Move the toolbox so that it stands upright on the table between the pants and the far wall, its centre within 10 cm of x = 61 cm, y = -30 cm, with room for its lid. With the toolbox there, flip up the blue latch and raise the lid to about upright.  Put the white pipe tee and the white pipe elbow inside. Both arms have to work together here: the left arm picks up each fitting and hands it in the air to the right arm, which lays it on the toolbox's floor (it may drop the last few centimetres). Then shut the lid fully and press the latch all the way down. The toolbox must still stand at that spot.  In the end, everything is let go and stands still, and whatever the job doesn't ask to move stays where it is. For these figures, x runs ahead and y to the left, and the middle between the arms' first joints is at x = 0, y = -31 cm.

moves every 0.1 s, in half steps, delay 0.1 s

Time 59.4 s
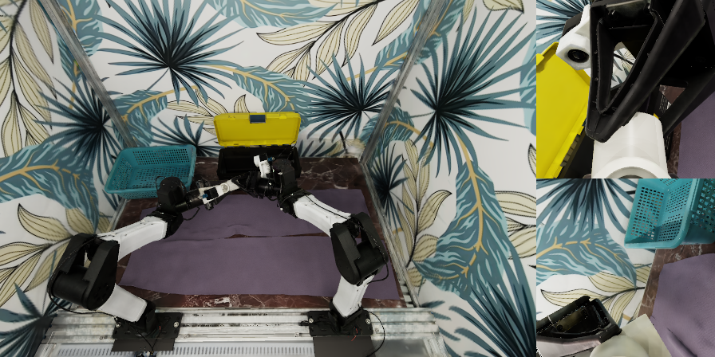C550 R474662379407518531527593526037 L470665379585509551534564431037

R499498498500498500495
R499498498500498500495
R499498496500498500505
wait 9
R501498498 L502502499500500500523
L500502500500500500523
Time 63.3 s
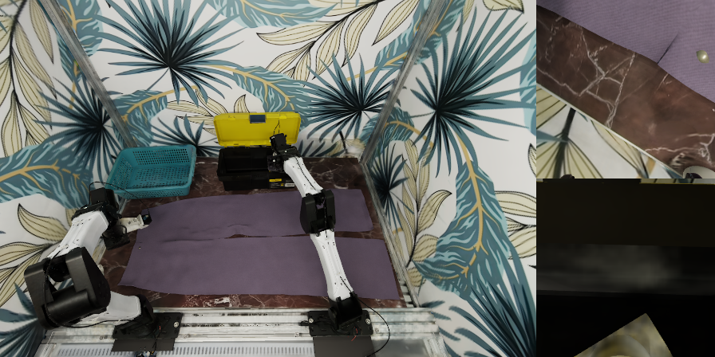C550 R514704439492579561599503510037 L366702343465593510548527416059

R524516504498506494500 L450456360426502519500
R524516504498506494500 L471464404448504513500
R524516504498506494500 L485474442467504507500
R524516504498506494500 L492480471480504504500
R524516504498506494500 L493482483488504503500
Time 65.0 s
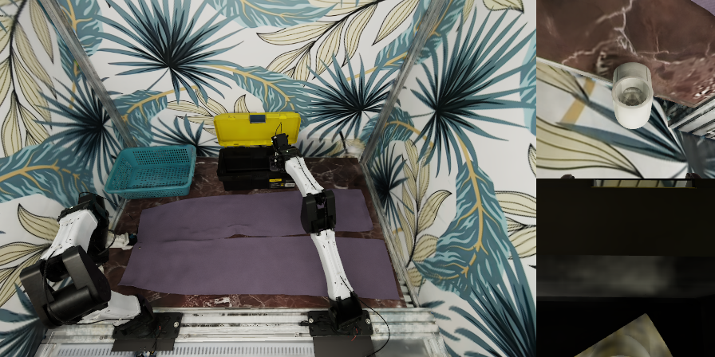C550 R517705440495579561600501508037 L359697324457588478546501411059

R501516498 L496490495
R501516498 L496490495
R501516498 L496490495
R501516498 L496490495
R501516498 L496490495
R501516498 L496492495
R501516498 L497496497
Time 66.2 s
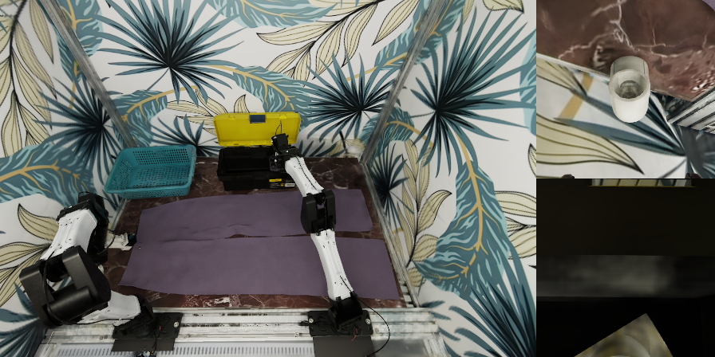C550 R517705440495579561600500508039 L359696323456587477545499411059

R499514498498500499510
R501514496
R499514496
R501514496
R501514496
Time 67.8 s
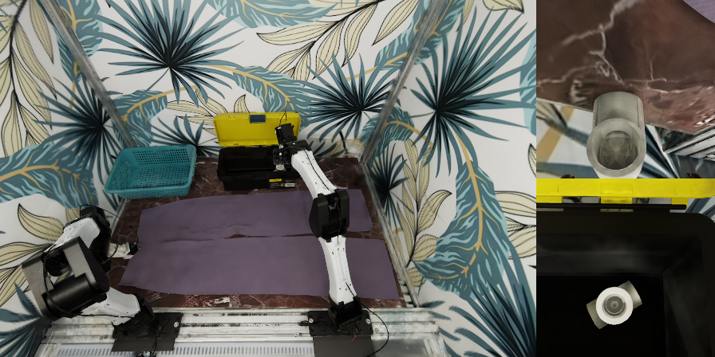C550 R520681428496576565600499507051 L355710320457587474549498413059

R498402390520500505500 L485538498
R501414400523502506500 L494524500
R499436440519504507500 L499514502
R497456474514504506500 L502512499
R495472497510504505500 L505512496
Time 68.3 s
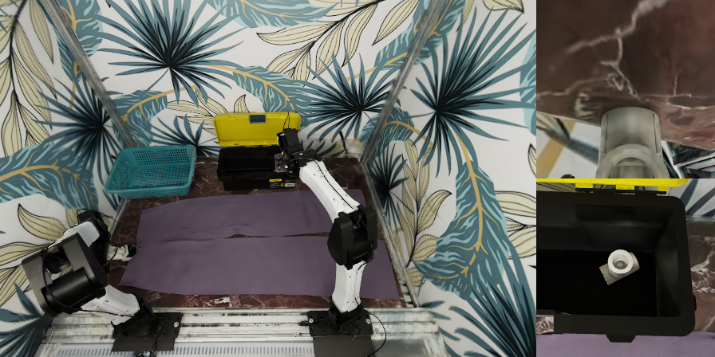C550 R520666409495570571600498509051 L352714320456586476549500413059

R496488495504504505500 L507512494
R496490493 L507514494
R496490493 L507514494
R496490493 L507512494
R496490493 L506512492
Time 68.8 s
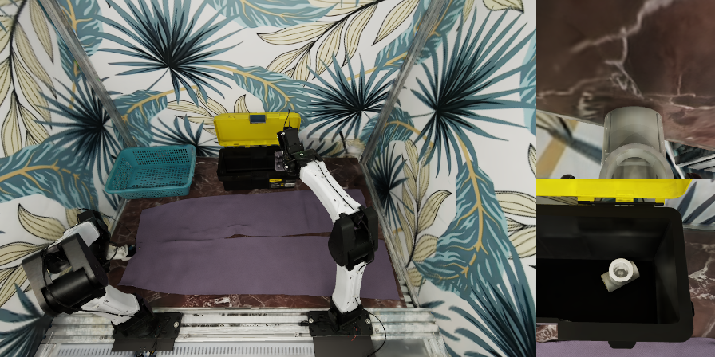C550 R520665410495569573600498508051 L352714320456586476549501413059

R496490493 L508514491
R496490493 L508514491
R496490493 L507512494
R496492493 L507512494
R496492493 L507512494
R500492494 L507512494
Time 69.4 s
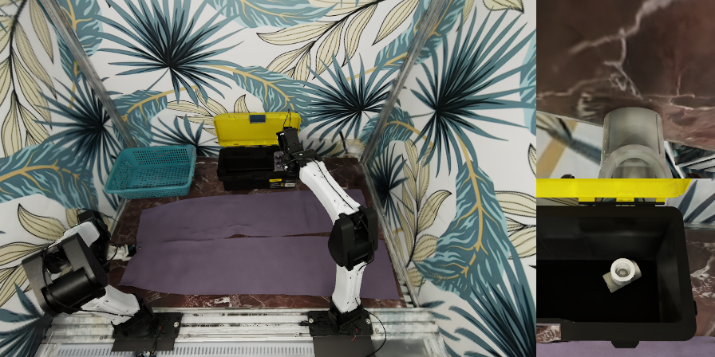C550 R520665409495569573600500507051 L352714320456586476549501413059

R501492496 L507512494
R503492495 L507512494
R503492495 L507510494
R503492495 L505508496
R503492495 L502504499
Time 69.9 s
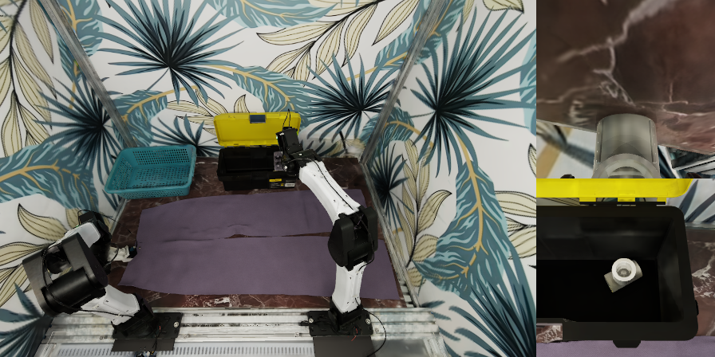C550 R520665409495569573600500507051 L353715319456586476549500413059

R503492495
R501492496
R501496496
R501496496
R501496496
R501496496
R501496496 L502502499499500498495
R501496496 L500500500500500500495
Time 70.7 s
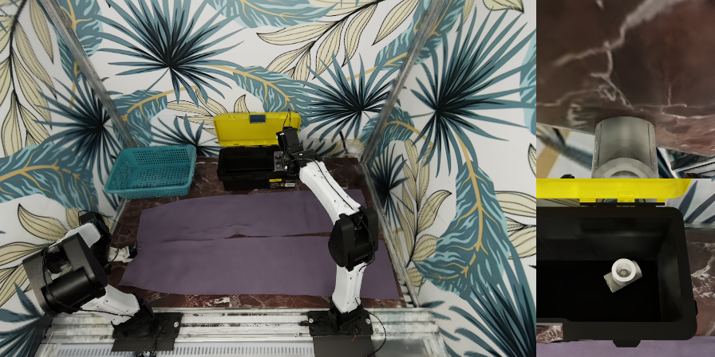C550 R520664409495568573600500507051 L353716319456586476549500413058

R501496496 L500500500500500500490
R501494498 L501500502500500500490
R501494498 L501500502500500500490
L501500502500500500490
L500498500502500499490
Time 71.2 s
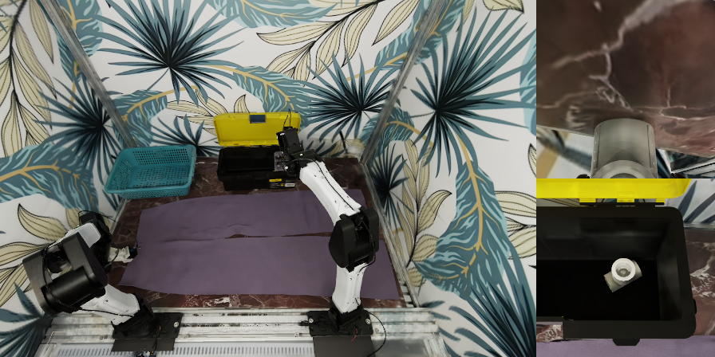C550 R520664409495568573600500507051 L353716319456587475549499413041

L500498500502500499490
L500498500500500500490
L501498502500500500490
L501498502502500499495
L500498500500500500495
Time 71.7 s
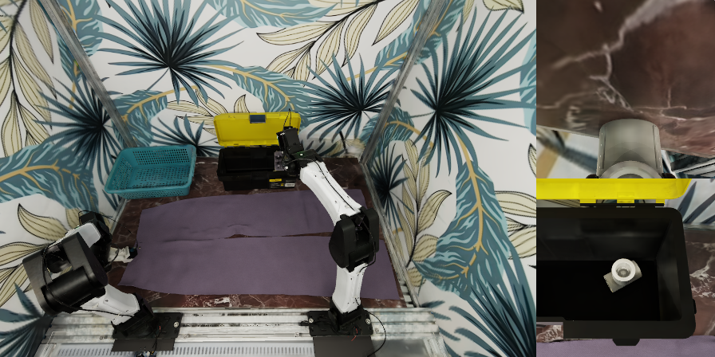C550 R520664409495568573600500507051 L353716319456587475549499413034

L500498500500500500495
L501498502502500499505
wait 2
L508466506
L517436510
L532404531510502499500
L542384552523500502500
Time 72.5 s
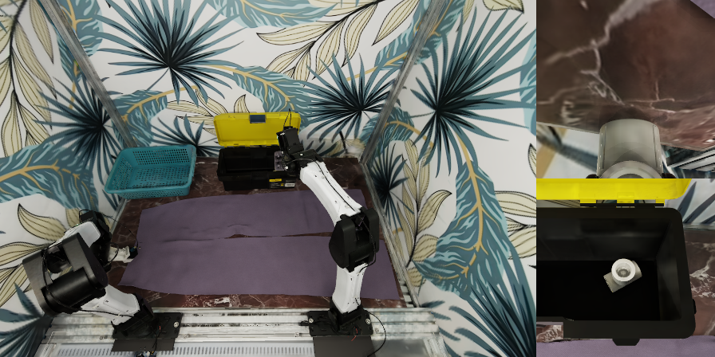C550 R520664409495568573600500507051 L354713320457587474547498412034

L555422590545500496500
L563468619559500487500
L574502641569502478500
L576506663576504474500
L587500673581506471500
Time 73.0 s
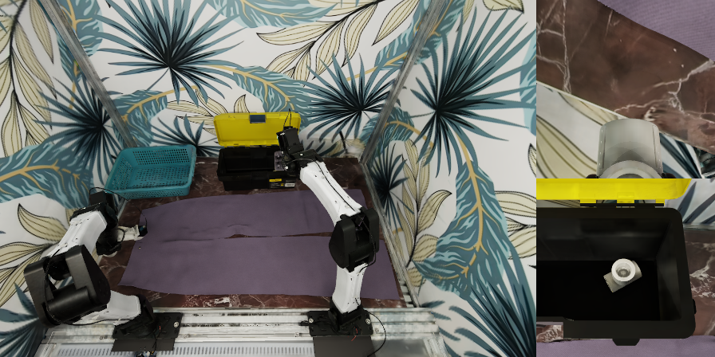C550 R520664409495568573600500507051 L365703339460592501542519412034

L596494674581510464500
R476506496500494523500 L610484668578512459500
R452512491501490548500 L618470666579516457500
R427510484500482573508 L629454654576520453500
R414496483501480589508 L639442645575524449500
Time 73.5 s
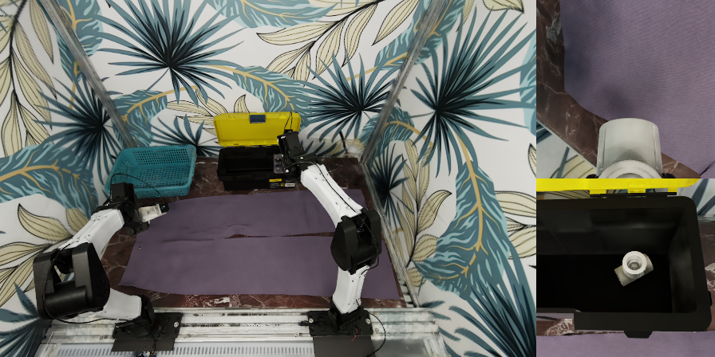C550 R517667406487569571599509509053 L384704367480589542540546421034

R406478475499474598508 L649428630570528447500
R409464466498472601500 L658420617567532443500
R414456448494464602507 L667408596564536440500
R416448432489460599505 L671400580562540439500
R427444413486452596507 L675390558557546438500
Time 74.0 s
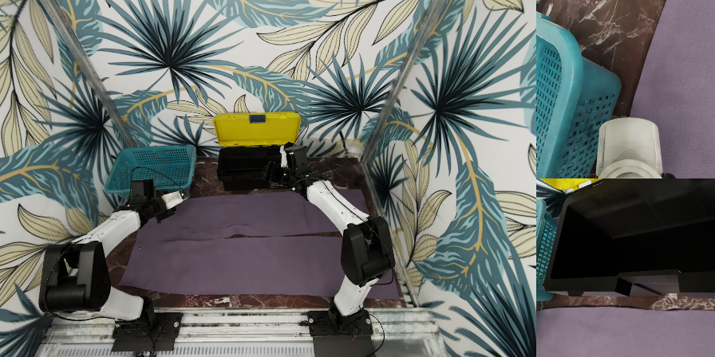C550 R503670396444555562579559518066 L413697385515571569542559431034

R435440398483446592500 L677382543553550439500
R452442391483444580505 L675376517549554440500
R463444392486444566500 L676374498547558439500
R475448428494458545500 L668374471544562442500
R485456461500472529500 L662374454540564443500
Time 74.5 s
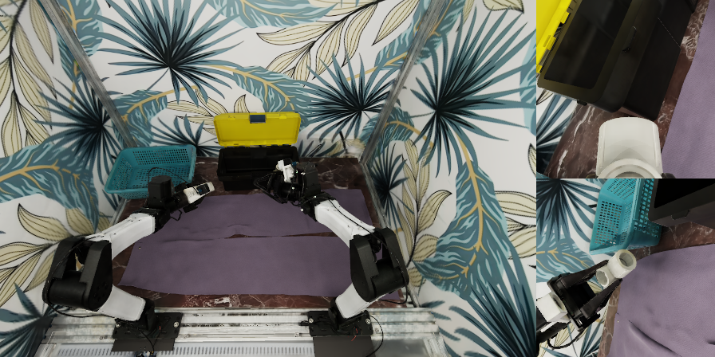C550 R494667377411528537537590521073 L446683388556542571541561432034

R492466486503484518500 L636382445536560450500
R498478494503490512500 L614392440533554455500
R501486498502494508500 L571416457526538468500
R504492499502496506500 L538436474519524478500
R504494499 L518450489515512485500
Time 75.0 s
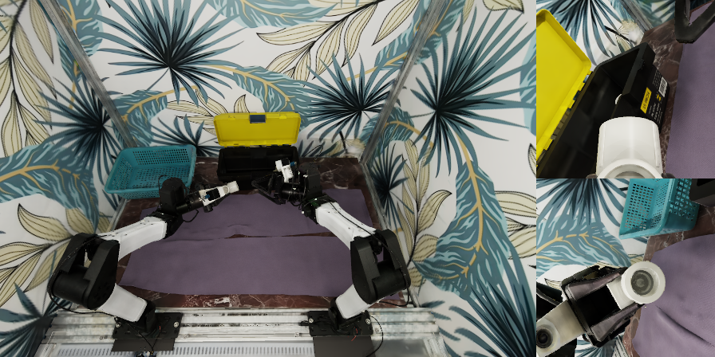C550 R493662374407520530528593524073 L468671380582517554534561429034

R504494499 L510460493512508490500
R504492499 L507464496512506492500
R504492501 L507466496510506493500
R502494501 L507466496510506493500
R502494499 L507466496510506493500
R502494499 L507466496510506493500
R504496501 L507466496510504493500
R502494501 L505466496510504493500
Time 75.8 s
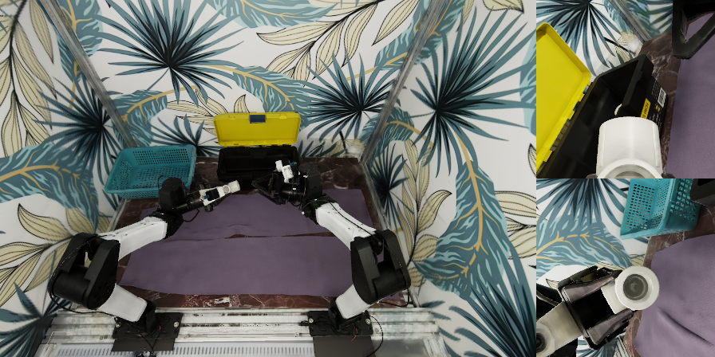C550 R493662374407519530527593524073 L469669379584515553534561429034

R502496499 L506468498510504493500
R502496501 L505470496510504493500
R502496499 L505472496509504493500
R502496499 L505474496509504495500
R502496499 L505476496507504496500
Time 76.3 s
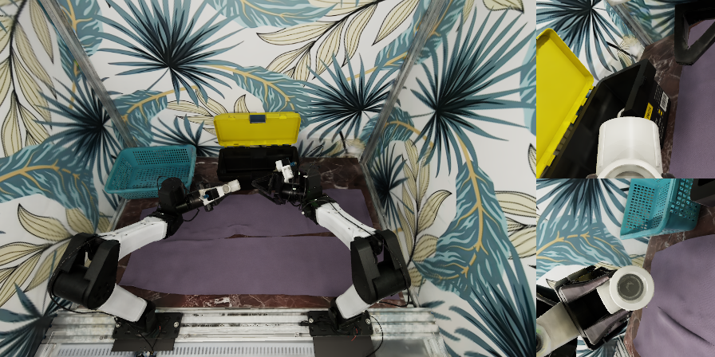C550 R493662374407519530527593524073 L469668379584513552534562429034

R504496501 L504476499507504496500
R502496499 L504476499507502496500
R502496501 L504476499507502496500
L504476499507502496500
L504476499507502496500
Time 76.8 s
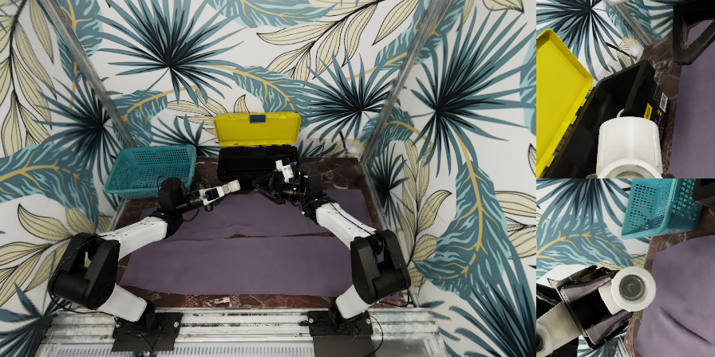C550 R493662374406519530527593524073 L469668379584513552534562429034

L504476499507502496500
L504476499507502496500
L504476499507502496500
L504478499507502496500
L504482499505502496500
L502484499
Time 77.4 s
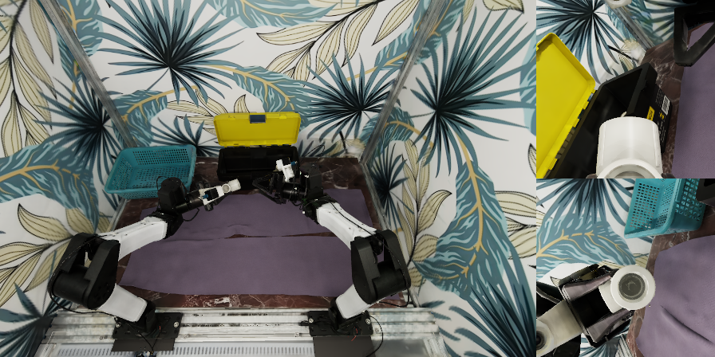C550 R493661374406518529525593525073 L469667379585511552534563430034

L502488499
R501504502 L502490499
R501504502 L502490499
R477506513497498497500 L500490500
R453508526 L500490500
R437508535 L500490500
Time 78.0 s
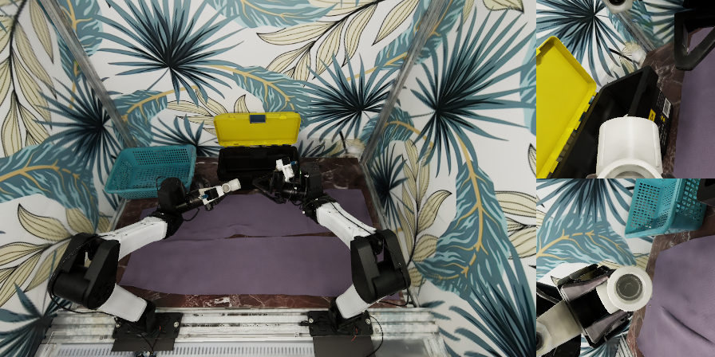C550 R492661375406517529525593525073 L469666379585511552534563430034

R430510530 L500490500
R437508526 L500490500
R445504526 L500490500
R449502527501506498500 L500490500
R449502525501506498500 L500490500
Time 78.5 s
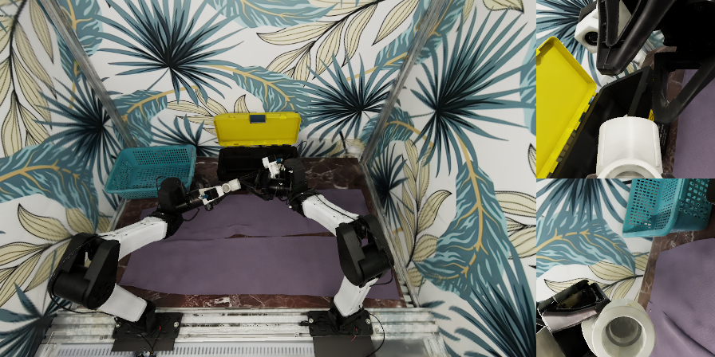C550 R481664379405519526526594523073 L469666379585511551534563430034

R462500519 L500492500
R477500515 L500492500
R489500512 L500492500
R491498511 L500492500
R490498509 L500492500
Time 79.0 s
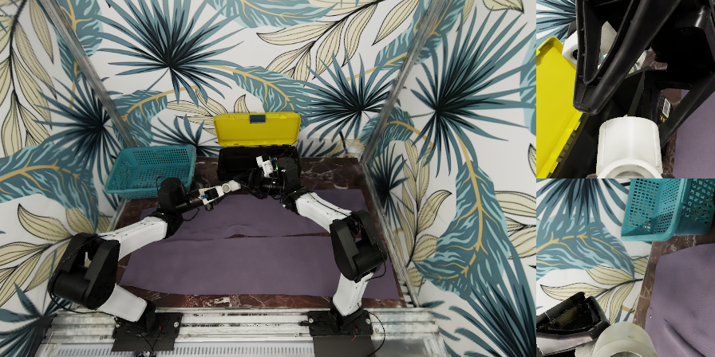C550 R477665380406520527527594523073 L469666379585511551534563430034

R490498509 L500492500
R490496509 L500494500
R490498509
R490498509
R490498507
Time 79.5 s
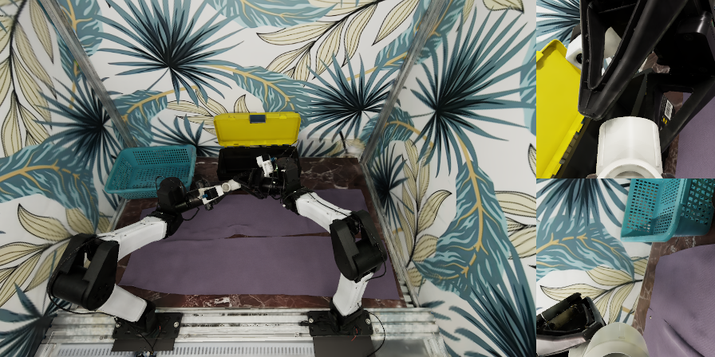C550 R477665381406520527527594523073 L469665379585510551535563431034

R490498507
R490498507
R490498507
R491496507
R491498507
R495498504
R497500503
R497500503
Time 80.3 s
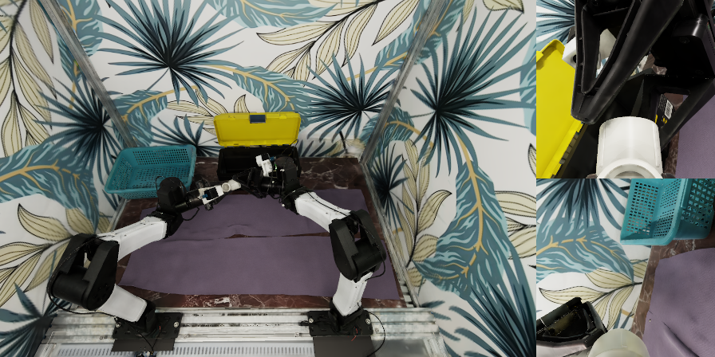C550 R476664381406520528527593523073 L469665379585510551535563431034

R496500501
R496500501
R496500501
R496500501
R496500501
R496500501
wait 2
R501498502502500499495
R500498500502500499495
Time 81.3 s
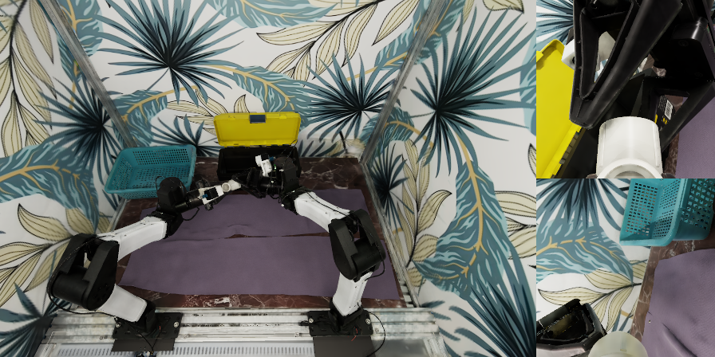C550 R475665382406520528527593523073 L469665379585510551535563431034

R500500500500500500490
R500500500500500500490
R500502500500498500490
R500502500500498500490
R500502500500498500490
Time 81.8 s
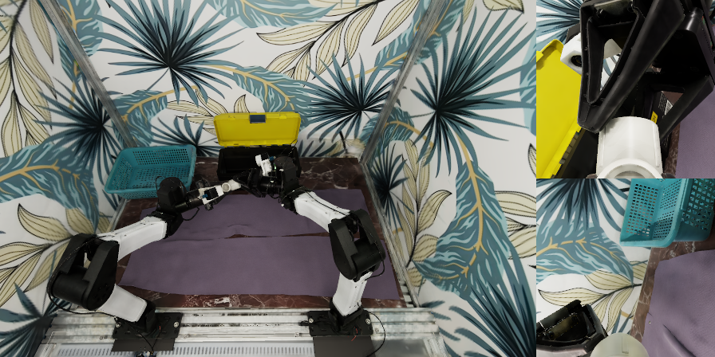C550 R475664382406520529527593523056 L469665379585510551535563431034

R501500498500498500490
R501498498500498500490
R501498498500498500490
R501498498500498500490
R501500498500498500490
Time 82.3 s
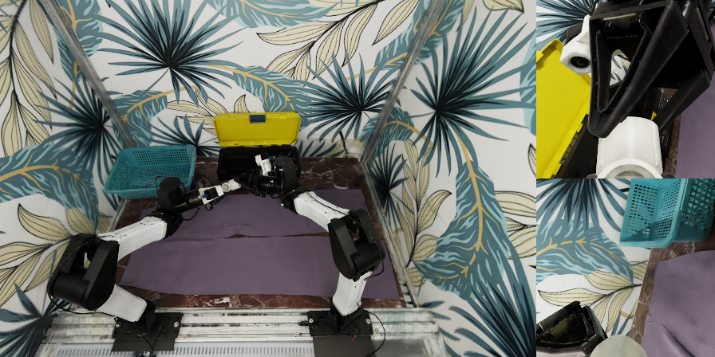C550 R475664382406520529527593524038 L469665379585510551535563431034

R501502498500500500490
R501502498500500500495
R501502498500500500495
R501502498500500500495
R501502498500500500505
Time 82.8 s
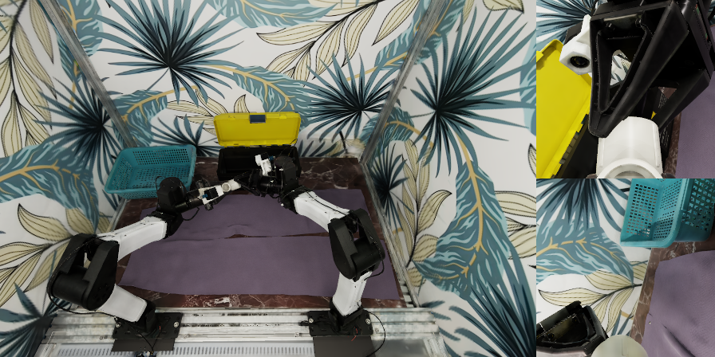C550 R475664382406520529527593524036 L469665379585510551535563431033

hold
hold
hold
hold
hold
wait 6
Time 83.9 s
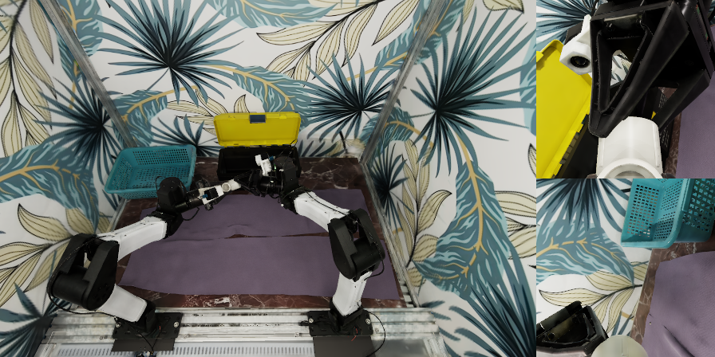C550 R475664382406520529527593524036 L469665379585510551534563431033

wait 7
R501498498 L500500500500500500525
R501496498502500499500 L500500500500500500525
R502492499 L500500500500500500515
R501482502507500502500
R523466516508502500500 L475500486
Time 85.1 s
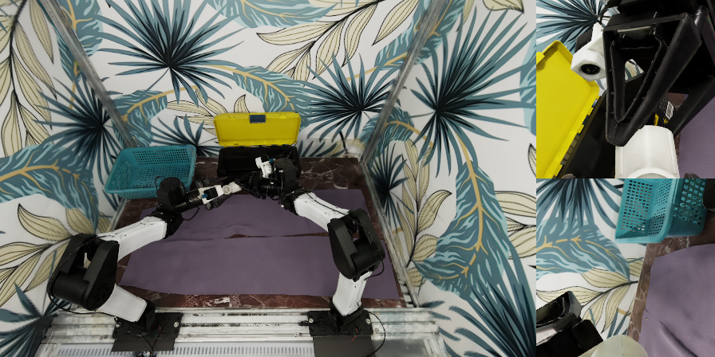C550 R476667381407522528529593521036 L469665379585509552535563431058

R548452530510504499500 L451498473
R552460581522518481500 L425500463487488499500
R553474628533532463500 L404508463474476497500
R547500659543538438500 L412526469454464490500
R553546672540544420500 L421550479436454487500
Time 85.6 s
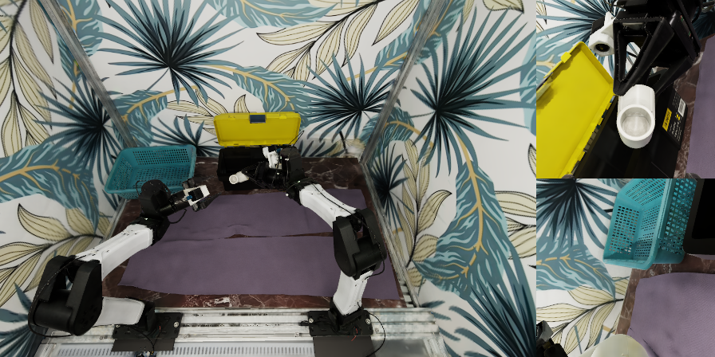C550 R482661393412527539540588528037 L458657373582506557541563434058

R570584659531542404500 L423570485424444482500
R587598644526538395500 L413582487422436481500
R590602626517528399500 L403590482421430479500
R587600616512520405500 L398594477423426478500
R570608601502514429500 L393602468427424477500
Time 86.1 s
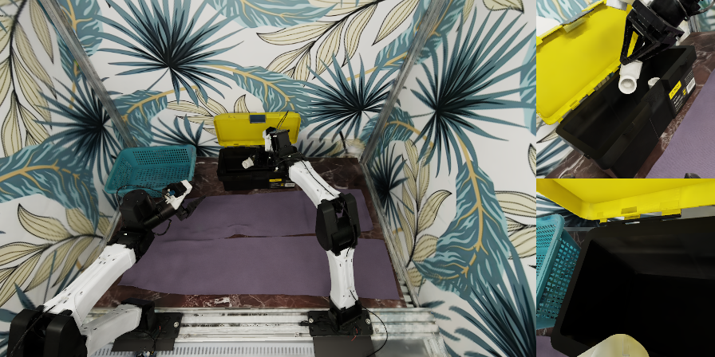C550 R491672421445556562583547531037 L445657368562516577569534437058

R554618588495510447500 L389608461429422477500
R539620572491506467500 L392610456436424479500
R528614563490504480500 L397606452440428480500
R521592550492504488500 L426594465453448488500
R516574543496504493500 L450582479463468496500
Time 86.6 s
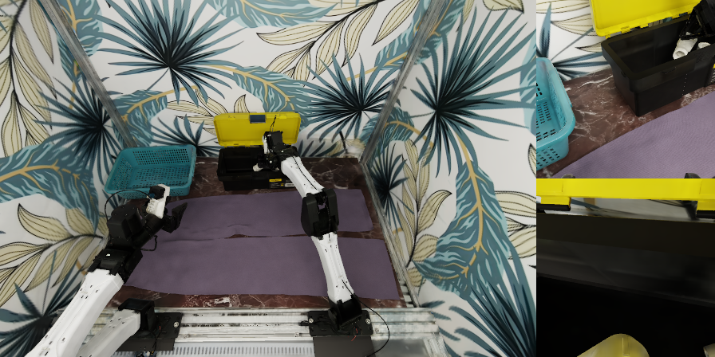C550 R497695435464571560593524527037 L428663361532531589593505465058

R513558538 L470572490473482501500
R510554535 L479562493478488504500
R510536528 L484558496481492505500
R511522524 L486552496483494505500
R510514520 L489550497485496504500
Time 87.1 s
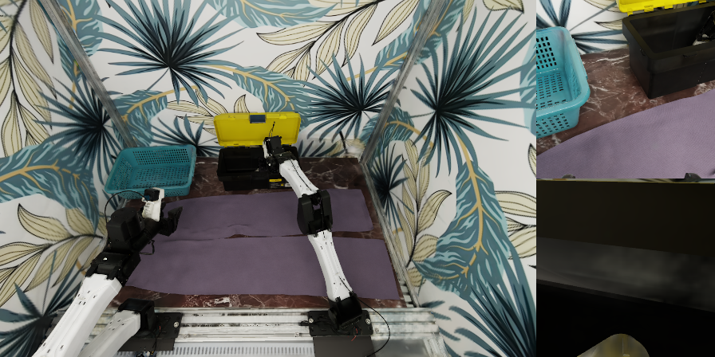C550 R498705439466574558594522526037 L424667359525537590596500473058

R508514521 L489548497485496504500
R510514520 L489548497485496506500
R508514521 L489546497485496506500
R507514519 L489546497487496506500
R507512519 L489546497487496506500
R509512518 L489546497487496506500
R509512518 L489548497485496506500
R509514518 L489546497485496506500
R509514518 L489546497485496506500
R509514518 L489546497487496506500
R509512518 L489546497487496506500
R509512518 L489546497487496506500
R509512518 L489546497487496506500
R509514518 L489546497487496506500
R509512518 L489546499487496506500
R509512518 L489544499487496506500
R506510515 L489544499487496506500
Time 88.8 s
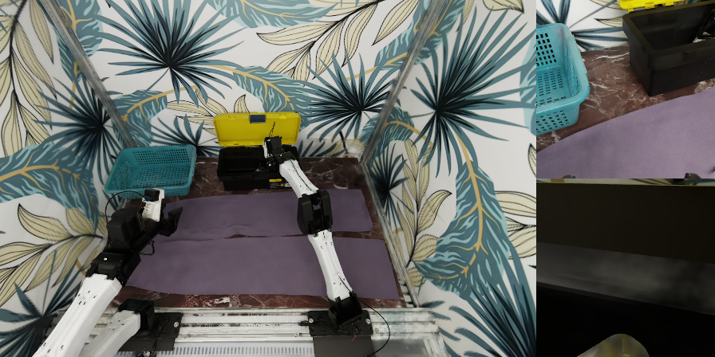C550 R498705439466573559594522526037 L424668359525537589596500473058

R506510515 L489544497487496506500
R506508513 L489544497487496506500
R506508513 L489544499487496506500
R506508513 L489544499487496506500
R506508513 L489544499487496506500
R506508513502502499515 L489544497487496506500
R505508511502502499515 L489544497487496506500
R505506509502502499510 L491536496489496505500
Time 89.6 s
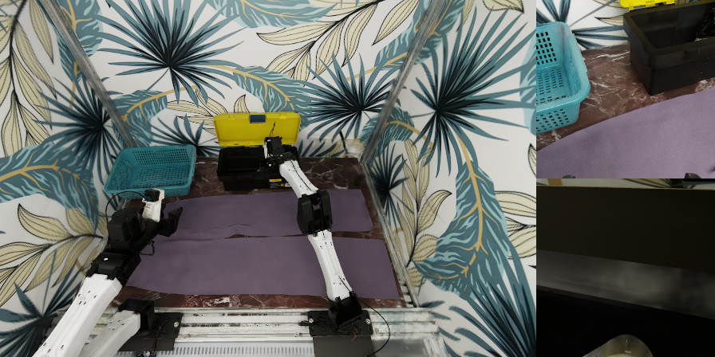C550 R498706440466573559594522526046 L424668359525538589596500474058

R506506507 L491532498491498505500
R506506507 L491532498491498505500
R506506507 L493532498491498505500
R506506507 L493530498491498505500
R506506507 L495530497491498505500
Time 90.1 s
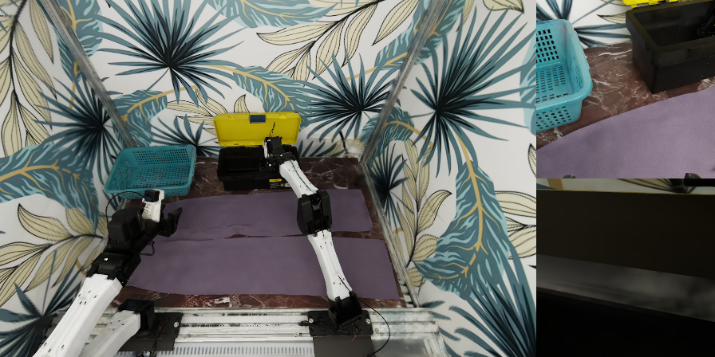C550 R498706440466573560594522526051 L424669359524538589597500474058

R506480498 L495530497491498505500
R506454492 L495528495491498505500
R505424480502502501500 L495528495491498505500
R504394472507502504500 L495528497491500505500
R504364455512502505500 L495530497491500505500
R506338446515502508500 L497530497491500505500
R503328439520502511500 L495528497491498505500
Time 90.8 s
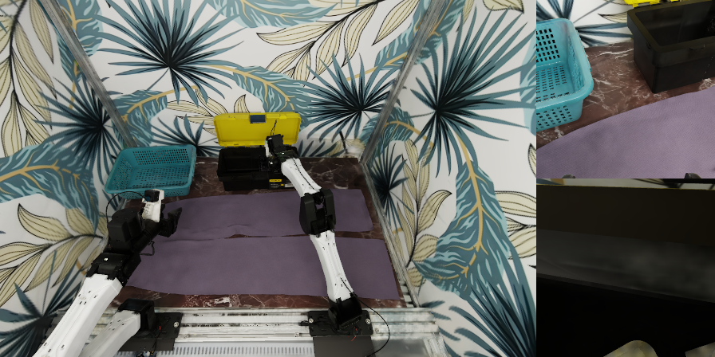C550 R500699435468574558594521525051 L423669359523539589597500475058

R497336430522502512500 L495528497491498505500
R494358406522500512500 L495528497491500505500
R490372393524500512500 L495528497491500505500
R487388412543488496500 L497528497491500505500
R484392444561476481500 L495528497491498505500
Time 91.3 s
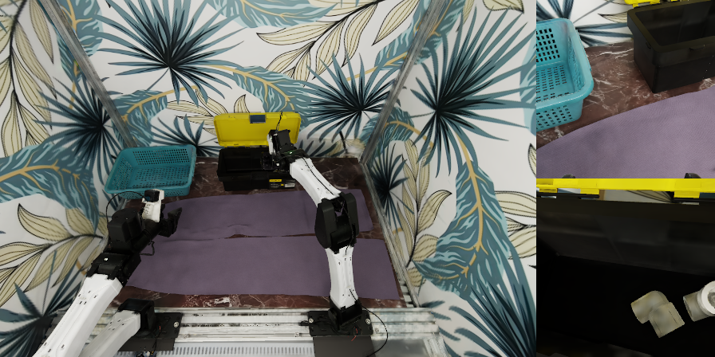C550 R502676418465568564593521529051 L423669359523539589597500475058

R478404490574466460508 L495528497493498504500
R476418519580462444508 L495526497493500504500
R478424531581464433508 L495528497491500505500
R479426529581464427505 L497528497491500505500
R480424524582468423507 L495528497491498505500
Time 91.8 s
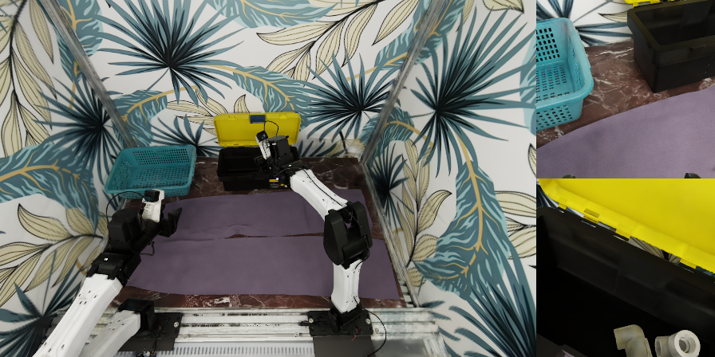C550 R499666416465550579584480550061 L423669359523539589597500475058

R481420520581472421500 L495526497493498504500
R482422516581478419506 L495528497491500505500
R482420511580482417500 L495528497491500505500
R485418506579486413507 L497528497491500505500
R488420503577492412505 L495526497493498504500
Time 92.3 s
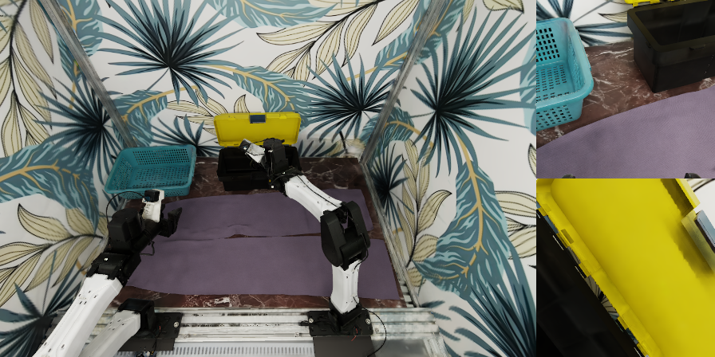C550 R495658420468529590549424542071 L423669359523539589597500475058

R491422513573498415507 L495526497493498504500
R490426524570504416505 L495528497491500505500
R491446550551504440500 L497528497491500505500
R491466571533504463500 L497528497491500505500
R494468554520502484500 L495526497493500504500
